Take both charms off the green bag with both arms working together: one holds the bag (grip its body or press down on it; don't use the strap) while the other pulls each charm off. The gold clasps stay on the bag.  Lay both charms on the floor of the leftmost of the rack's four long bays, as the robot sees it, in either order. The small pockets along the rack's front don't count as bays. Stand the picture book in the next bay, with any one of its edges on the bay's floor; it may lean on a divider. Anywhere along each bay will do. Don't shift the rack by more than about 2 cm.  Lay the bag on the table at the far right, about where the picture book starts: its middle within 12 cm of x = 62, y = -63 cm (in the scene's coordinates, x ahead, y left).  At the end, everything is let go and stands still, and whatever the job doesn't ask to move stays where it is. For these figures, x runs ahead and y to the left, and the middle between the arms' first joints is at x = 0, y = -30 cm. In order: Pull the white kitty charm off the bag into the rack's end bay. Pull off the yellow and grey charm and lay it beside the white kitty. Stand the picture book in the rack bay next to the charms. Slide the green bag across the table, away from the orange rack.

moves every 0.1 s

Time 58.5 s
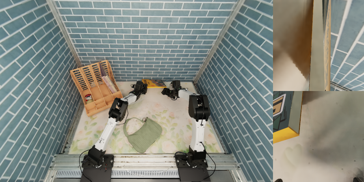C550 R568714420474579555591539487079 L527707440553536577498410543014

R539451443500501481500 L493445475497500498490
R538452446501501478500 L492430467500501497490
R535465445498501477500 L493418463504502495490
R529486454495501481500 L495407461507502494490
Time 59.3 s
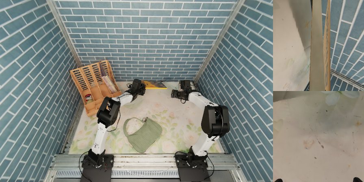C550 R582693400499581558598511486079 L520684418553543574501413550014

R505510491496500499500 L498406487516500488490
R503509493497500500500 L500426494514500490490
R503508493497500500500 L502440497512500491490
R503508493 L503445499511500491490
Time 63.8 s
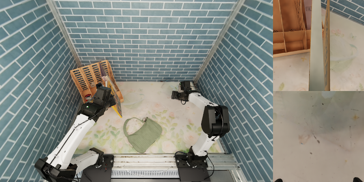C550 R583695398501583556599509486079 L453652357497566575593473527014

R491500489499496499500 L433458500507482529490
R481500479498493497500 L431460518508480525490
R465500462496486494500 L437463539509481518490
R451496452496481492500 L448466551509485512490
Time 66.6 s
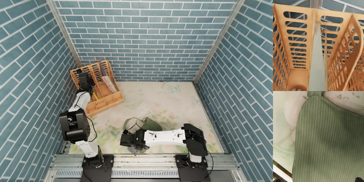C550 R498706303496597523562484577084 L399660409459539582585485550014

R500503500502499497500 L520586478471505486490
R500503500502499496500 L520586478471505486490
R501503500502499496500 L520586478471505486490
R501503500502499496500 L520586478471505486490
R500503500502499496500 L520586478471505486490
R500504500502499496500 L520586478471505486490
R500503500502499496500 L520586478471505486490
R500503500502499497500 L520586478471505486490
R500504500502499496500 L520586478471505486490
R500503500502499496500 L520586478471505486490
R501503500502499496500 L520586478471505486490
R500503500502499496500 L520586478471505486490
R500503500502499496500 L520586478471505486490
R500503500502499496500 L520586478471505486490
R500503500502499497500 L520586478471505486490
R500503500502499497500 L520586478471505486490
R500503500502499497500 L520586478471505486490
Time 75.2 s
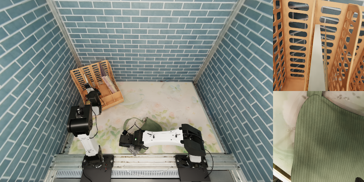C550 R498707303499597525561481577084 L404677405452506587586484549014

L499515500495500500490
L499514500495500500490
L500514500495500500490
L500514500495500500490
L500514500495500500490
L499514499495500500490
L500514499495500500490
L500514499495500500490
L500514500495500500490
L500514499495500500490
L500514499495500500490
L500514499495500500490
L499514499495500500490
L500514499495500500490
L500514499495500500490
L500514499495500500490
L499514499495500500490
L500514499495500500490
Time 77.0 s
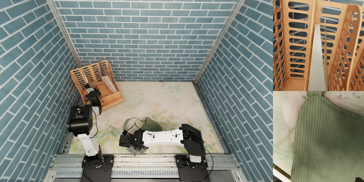C550 R498707303499597525561481577084 L403677405452505587586484549014

L500513500495500500490
L501513500494500500490
L500513499494500500490
L500513500494500500490
R500511500 L500509500497500500517
R500522500 L500505500500500500517
R502532500 L500503500500500500535
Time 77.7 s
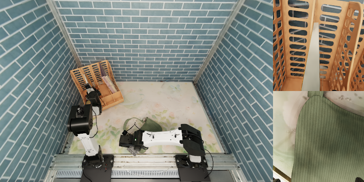C550 R498710303499597525561481577084 L403679405452506587586484549034

R504537501 L500497499501500500521
R513528514 L500494499501500500511
R519517528 L500494499
R528507541 L506492488
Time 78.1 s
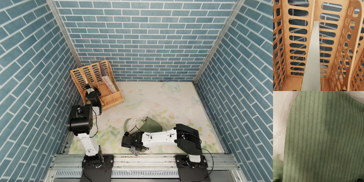C550 R501718307500597525560480578084 L404679405452506587586484549050

R535501550 L512489477
R540501550 L519484464500501501500
R539501547 L523475458500501502500
R538500544499496501500 L524474454494503504500
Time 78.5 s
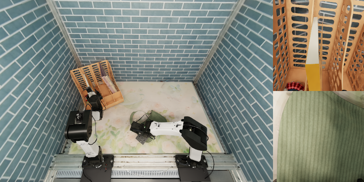C550 R512718322501597526563480575084 L409678396453508588587485548050

R538500544499496501500 L524480453487505505500
R538500543499496501500 L519490461484504505500
R538500543499495502500 L515501469483504505500
R537500543499495502500 L508514482484502504500
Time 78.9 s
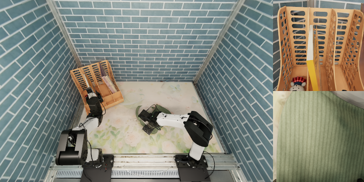C550 R525718341501597525564480574084 L416668383457512590590493544050

R537499543499494502500 L504519489487501503500
R536500542499494502500 L502514494491500501500
R535500543499494502500 L501507496495500501500
R533499545499494502500 L501502497
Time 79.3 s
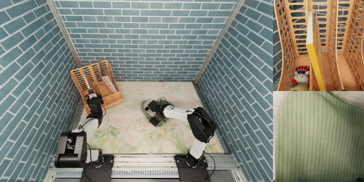C550 R538718355501597524564480575084 L416673381457520588590498544050

R531500547499495502500 L501499497
R531501547500495502500 L501498497
R532501546499495502500 L501498497
R532502545499495502500 L501498498
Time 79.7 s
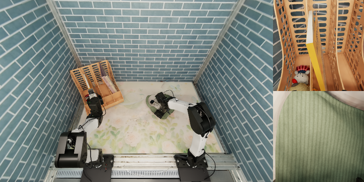C550 R550717372501597525564480574084 L416673381457520588590498544050

R533502546499495502500 L501497498
R533502544499495501500 L501497498
R534502543498495501500 L501497498
R534502542498495501500 L501497498
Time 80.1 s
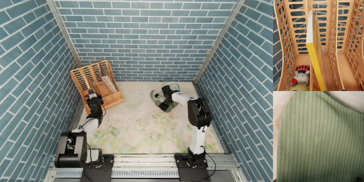C550 R561717389501597526563480575084 L416673381457520588590498544050

R535502542498495502500 L501497498
R535502541498496502500 L501497498
R535502541497496502500 L501497498
R527494532497496502500 L501497498
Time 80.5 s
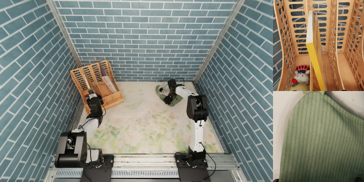C550 R573717405501596526563479575084 L416673381457520588590498544050

R520485522497496502500 L501497498
R507472499496497502500 L501497498
R498462484496497503500 L501497498
R491464459496498503500 L501496498
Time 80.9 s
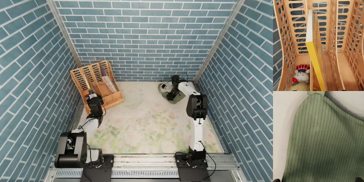C550 R578712409501597525562480576084 L417673381457521588590499544050

R487457443498498503500 L500496499
R484451436502498503500 L500498499
R484451442504499503500
R488464457504500503500
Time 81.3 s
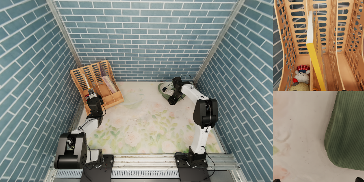C550 R574699388500598522559482579084 L417673381457520588590499544050

R492478468503502503500
R496490481501502503500
R497495489500502502500
R497494495501502502500
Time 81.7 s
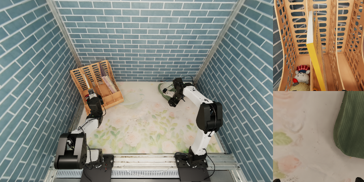C550 R573696383500597522560482578084 L417673381457520588590499544050

R498494496
R498494496
R498494496
R498494496
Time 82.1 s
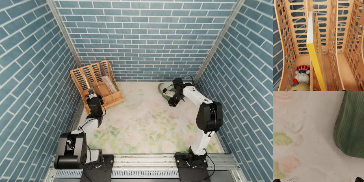C550 R573696383500597522560482578084 L417673381457520588590499544050

R498494496
R498494496
R498494497
R498496498
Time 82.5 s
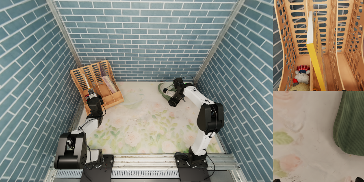C550 R573695383500597524561481577084 L417673381457520588590499544050

R498500499
R498502499
R498502499
R498502499
R498502499
R499502499
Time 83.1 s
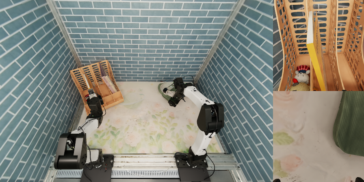C550 R573694382499597524561482577084 L417673381457520588590499544050

R499502499
hold
hold
hold
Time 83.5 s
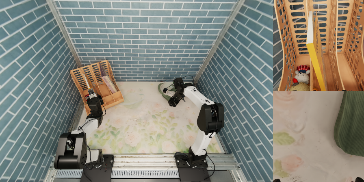C550 R572695382499597524561482577084 L417673381457520588590499544050

hold
hold
hold
hold
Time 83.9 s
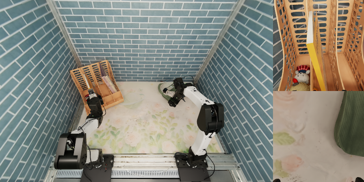C550 R572695382499597524561482577084 L417673381457520588590499544050

hold
hold
hold
hold
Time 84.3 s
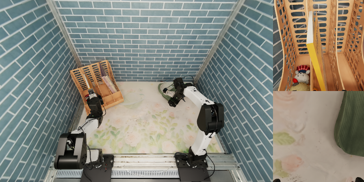C550 R572695382499597524561482577084 L417673381457520588590499544050

done
